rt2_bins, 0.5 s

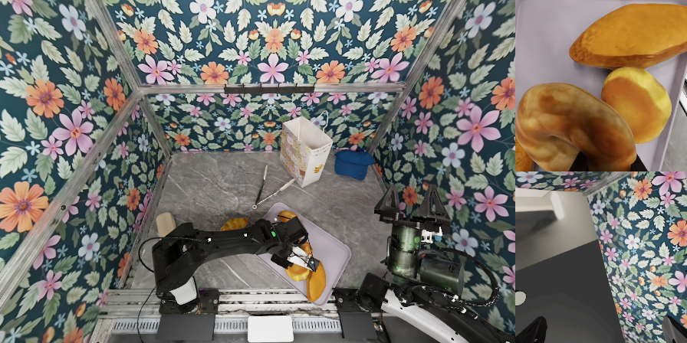R 170 -306 456, 83 -21 52, 56 27 -79, 94. L 124 -61 95, -2 -44 -90, -85 49 -22, 28. Camera -115 62 881, 63 0 -77, -1 -100 -1

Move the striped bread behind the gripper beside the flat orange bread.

0 128 128 128 128 128 128 0 144 86 133 149 98 93 188
